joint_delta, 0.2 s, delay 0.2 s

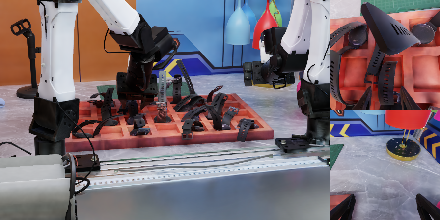R joints 4 89 19 46 11 3, 374 -317 82, 91 -15 -40, -14 -99 4, 96. L joints -51 96 51 -23 -28 -40, 280 86 53, 58 4 -81, -6 -99 -10, 46. Camera -1071 299 471, 93 -21 -30, -22 -98 0

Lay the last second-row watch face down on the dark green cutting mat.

L502373531373514500501
